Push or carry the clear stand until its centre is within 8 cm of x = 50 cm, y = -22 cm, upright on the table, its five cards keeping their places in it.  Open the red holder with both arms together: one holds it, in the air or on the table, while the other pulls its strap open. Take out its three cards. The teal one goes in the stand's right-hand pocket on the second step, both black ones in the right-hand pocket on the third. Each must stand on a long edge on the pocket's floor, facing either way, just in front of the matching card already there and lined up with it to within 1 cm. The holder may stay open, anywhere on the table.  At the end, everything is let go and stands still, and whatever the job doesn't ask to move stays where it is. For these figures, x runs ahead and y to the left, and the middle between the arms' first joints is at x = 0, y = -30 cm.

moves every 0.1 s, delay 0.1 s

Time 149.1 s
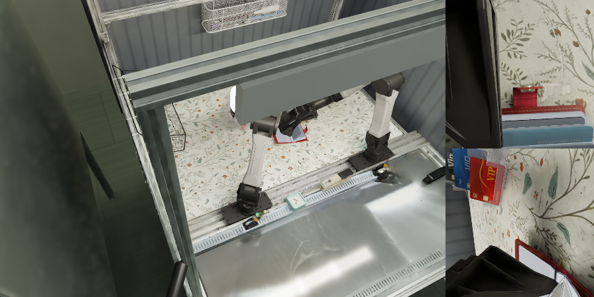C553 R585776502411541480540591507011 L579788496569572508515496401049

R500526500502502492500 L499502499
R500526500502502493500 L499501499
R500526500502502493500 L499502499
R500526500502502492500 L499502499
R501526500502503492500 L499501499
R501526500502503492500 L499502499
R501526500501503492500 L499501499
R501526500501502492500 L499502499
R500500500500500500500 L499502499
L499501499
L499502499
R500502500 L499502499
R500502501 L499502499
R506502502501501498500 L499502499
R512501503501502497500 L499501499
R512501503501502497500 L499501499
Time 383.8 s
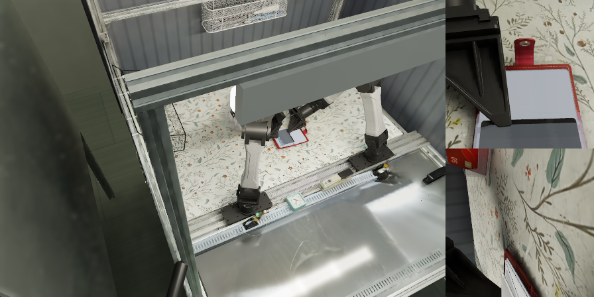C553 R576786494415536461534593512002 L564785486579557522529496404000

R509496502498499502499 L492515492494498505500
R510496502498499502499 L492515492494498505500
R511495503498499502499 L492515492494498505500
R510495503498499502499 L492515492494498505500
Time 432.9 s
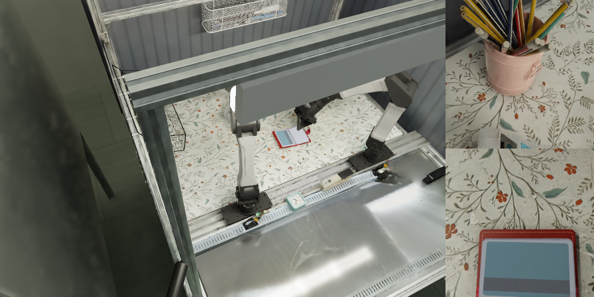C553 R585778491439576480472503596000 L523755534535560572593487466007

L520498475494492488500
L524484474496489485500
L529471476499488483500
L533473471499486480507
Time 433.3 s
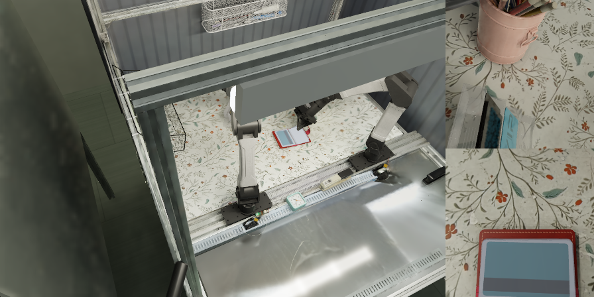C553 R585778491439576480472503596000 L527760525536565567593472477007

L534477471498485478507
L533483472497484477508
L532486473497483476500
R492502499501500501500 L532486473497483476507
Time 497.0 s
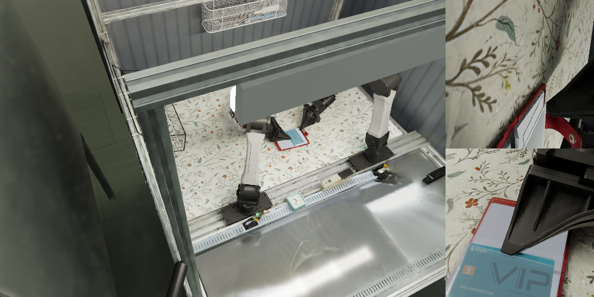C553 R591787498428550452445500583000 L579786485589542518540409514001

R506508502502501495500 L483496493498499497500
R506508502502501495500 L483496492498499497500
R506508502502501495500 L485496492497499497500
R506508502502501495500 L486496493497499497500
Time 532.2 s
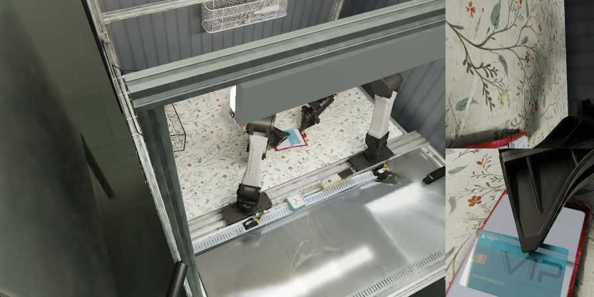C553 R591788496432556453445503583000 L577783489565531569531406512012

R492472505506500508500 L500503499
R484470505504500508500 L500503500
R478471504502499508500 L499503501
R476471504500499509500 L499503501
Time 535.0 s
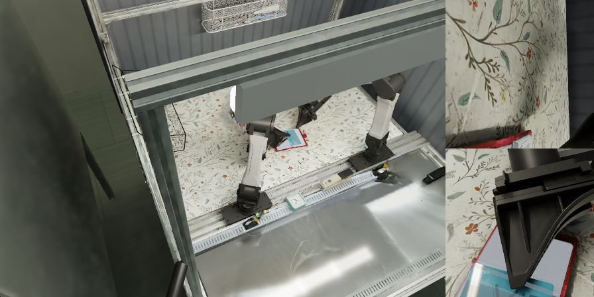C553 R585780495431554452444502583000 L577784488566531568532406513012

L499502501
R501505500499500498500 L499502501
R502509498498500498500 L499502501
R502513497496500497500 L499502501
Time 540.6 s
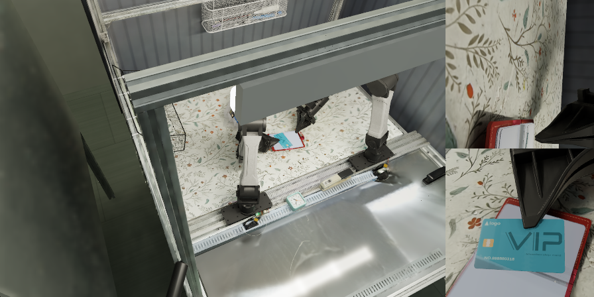C553 R585786494432552448444510582000 L565783482569529566524404517001

R506506500501501496500 L498487511508498500500
R506506500501501496500 L499489509506498500500
R506506500501501496500 L500491507505499499500
R506506500501501496500 L500492505504500499500
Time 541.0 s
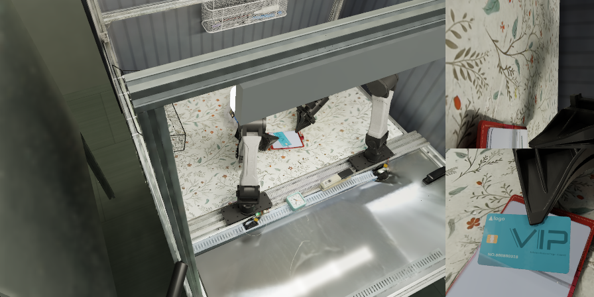C553 R585786494432552448445510583000 L564781483568527568524404514000

R507507500501501496500 L501493504503501499500
R507507500500500496500 L502495502
R507507499500500496500 L502496500
R507507499500500496500 L502498499
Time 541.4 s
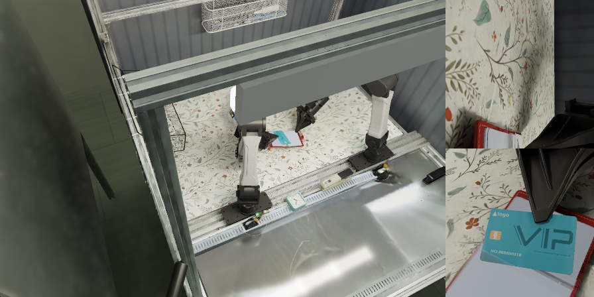C553 R585786494432552448445510583000 L563780485567525570524404512000

R506507499500500496500 L502499499
R506507499500500496500 L502499499
R506507499500500496500 L502499499
R506507499500500496500 L502499498
R506507499500500496500 L502500498
R506507499500500496500 L502500498
R506507499500500496500 L502500498
R506507499501500496500 L502500498
R506507499501500496500 L501500498
R506507499500500496500
R507507499500500496500 L497500498
R507507499500500496500 L494499498
R507507499500500496500 L492498497
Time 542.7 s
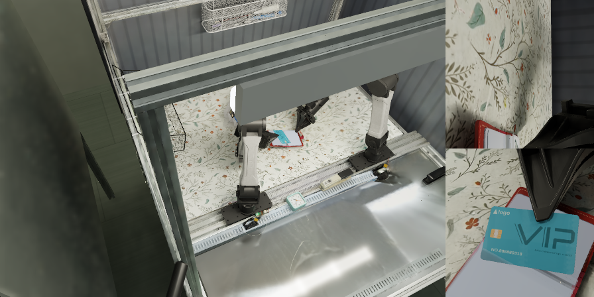C553 R585786494432552448445510583000 L563779485567524570524403511000

R506508498500500496500 L489499497
R506508498500500496500 L490500497
R507508498500500496500 L491500496
R507508498500500496500 L493499495497500500500
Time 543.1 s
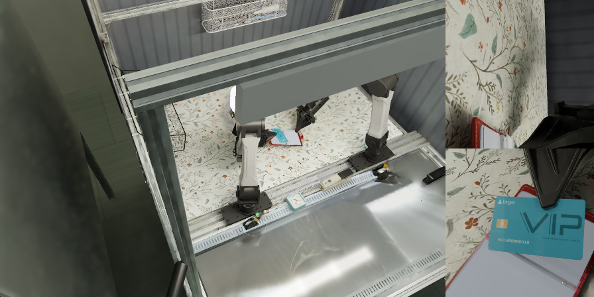C553 R585786494432552449445510583000 L560776486567522571523403508001

R507507498500500496500 L496502494496500500500
R505505498 L497510493493500500500
R505505498 L498518492490500500500
R505505498 L498520492490499500500
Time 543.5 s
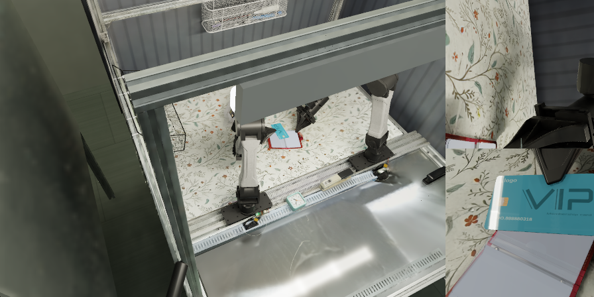C553 R585786494433553449445511583000 L560772486568518571523403502000

R505505498 L498520493490499501500
R505505498 L498520493490499501500
R505505498 L498519493491499501500
R505505498 L498516494493499501500
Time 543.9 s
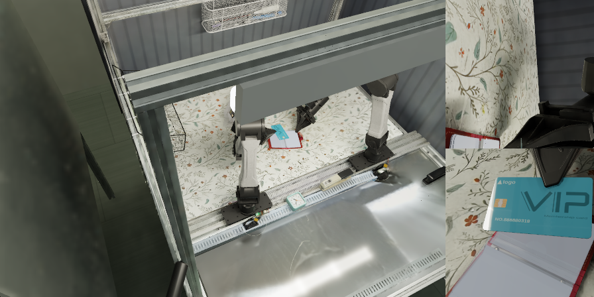C553 R585786494433553449445511583000 L560773486568521570523403507000

R505505498 L499513495495499501500
R505505498 L499510496496499501500
R505505498 L499508498
R505505498 L499504500
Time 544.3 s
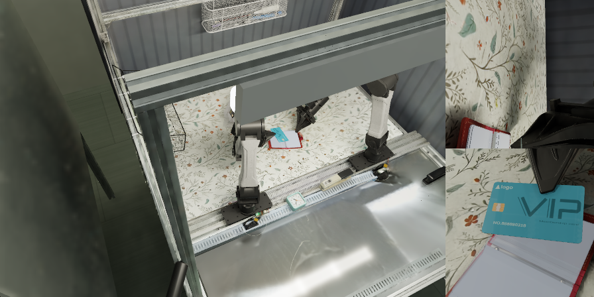C553 R585786494433553449445511583000 L560776484568524569523403511000

R505505498 L500502501
R505505498
R505505498
R505505498
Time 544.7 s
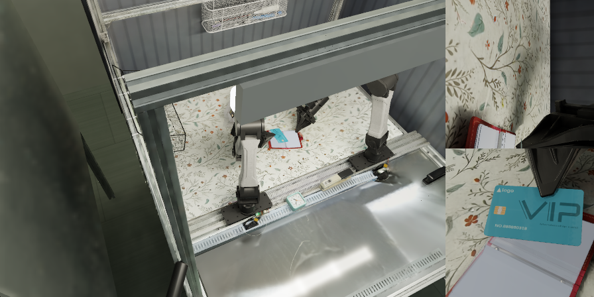C553 R585786494433553449445511583000 L559777484567525570524404512000

R505505498
R505505498
R505505498
R503495500503500500500 L500487502505501500500
R501484502506500503500 L500475503509501500500
R499474504509501506500 L500463505513501501500
R495462506510501509500 L500453507517501502500
R491457506508508512500 L498457512515503510500
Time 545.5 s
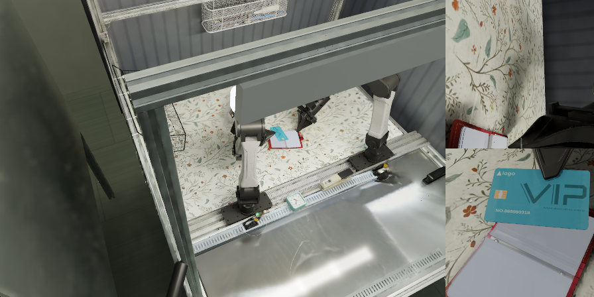C553 R588786496435560454447506584000 L559770486567520572524403504000

R485454505505515516500 L496468515510505517500
R485458502502520517500 L494480519505506523500
R481460504501523518500 L493492518500506526500
R478461506500524518500 L493505514495505527500
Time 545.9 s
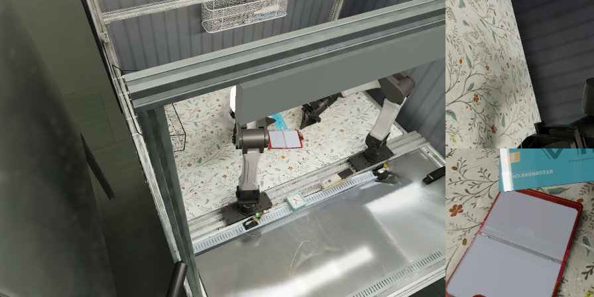C553 R590783496427562469462501592000 L558759492567520572539408490000

R477460506500524518500 L492512510493505528500
R477459506501524518500 L493510508493505529500
R479458506501524518500 L493505508495506529500
R480459505501523518500 L491502509496506529500
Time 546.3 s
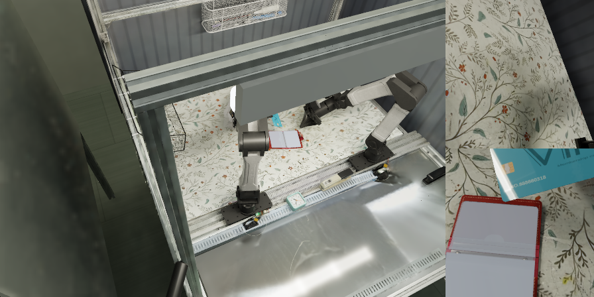C553 R590781498420560493490498599000 L556761498562539568561421490000

R482460504500523518500 L490502510497506529500
R483462503500523517500 L489506510497506530500
R485463502500523517500 L489512509496506530500
R486463502500523517500 L489516508497506530500
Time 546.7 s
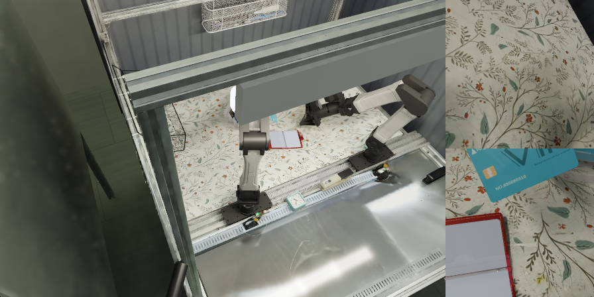C553 R589778499419556518519495598000 L554758504553553566579441484000

R487464501500523516500 L488517509498506529500
R487467500500515515500 L487515511500506529500
R487471498500507513500 L487513514502506529500
R488475497499500512500 L487510516504507529500
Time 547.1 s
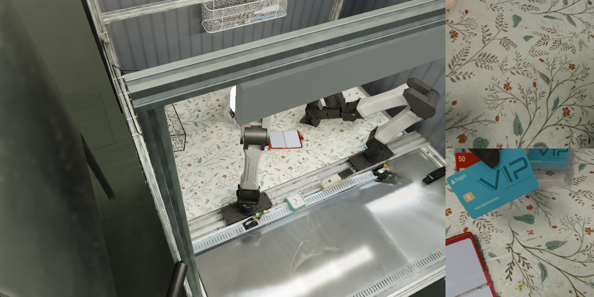C553 R589775501424551539543494590000 L552764508540567563591465479000

R487477493499496511500 L487508517505507529500
R486477491499493511500 L488512515504506525500
R485477489499491511500 L489516512504505521500
R486479490499491510500 L492520508502503514500
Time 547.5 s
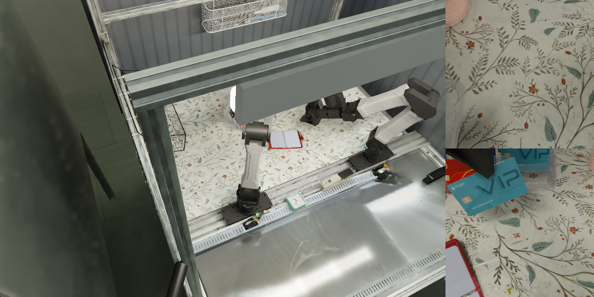C553 R589773502425548544548495587000 L549769512526574562595491471000

R488485489499491508500 L494520506502502508500
R491493490498492504500 L498516506503501504500
R494498491498494502500 L500514504502501502500
R497500494498496501500 L502510507
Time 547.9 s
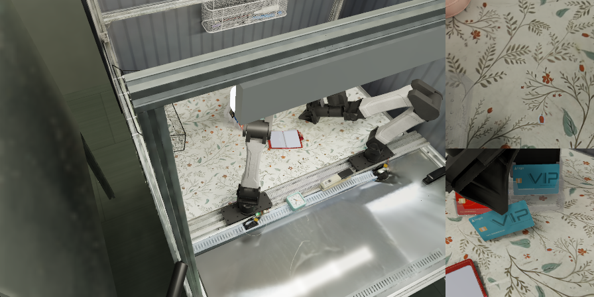C553 R586769501419543540543498590000 L547775513522575562595498470000

R498500496 L503507509
L504509509
L504509509
L504507506
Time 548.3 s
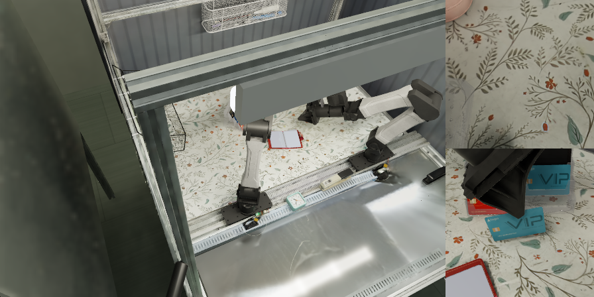C553 R585769499418543537541499591000 L548777516522574564595498469000

L504507506
L504507506
L504506505
L504507504
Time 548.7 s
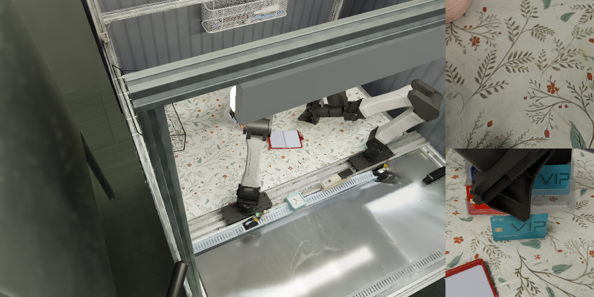C553 R585769499418543537541499591000 L548778517522574564595499469000

L503509503
L503509502
L503509501
L503508500
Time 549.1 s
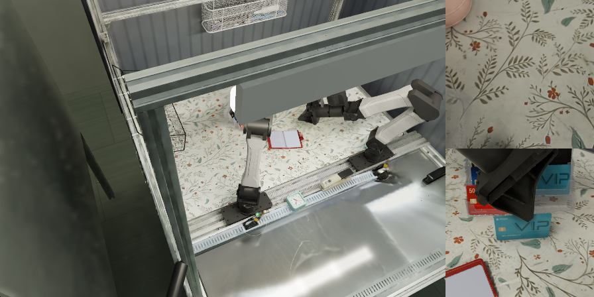C553 R585769499418543537541500591000 L548779519522573565595499469000

L503508499
L502508498
L502508498
L502508498
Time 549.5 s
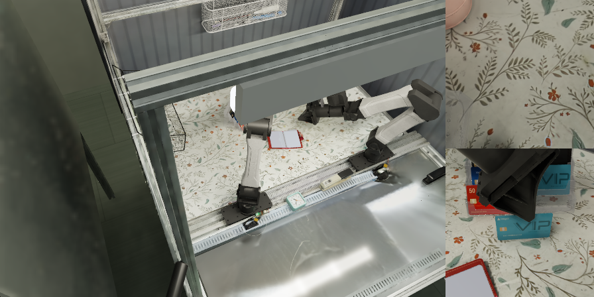C553 R585769499418543537541500591000 L549779519522573565595499469000

L502508497
L502508497
L501507496
L501507496
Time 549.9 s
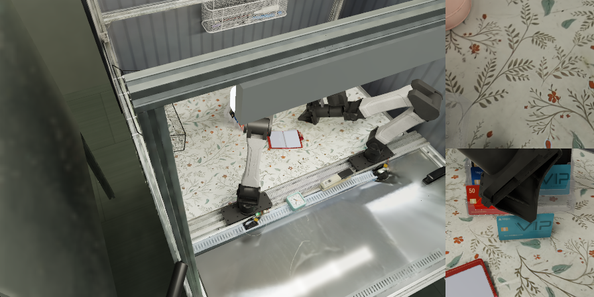C553 R585769499418543537541499591000 L549779519522573565595499469000

L501506495
L500506495
L500506495
L500506495
L500505495
L500505495
L500505495
L499505495
L499505495
L499504496
L499504496
L499504496
L499504496
L499503496
L499503496
L499503496
L499503496
L499503496
L499503496
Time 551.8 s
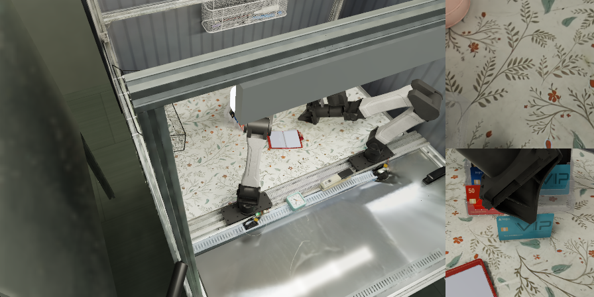C553 R585769499418543538541499591000 L549780519521573565595500469000

L500502497
L501495503
L501491508504500499500
L501491508505500499500
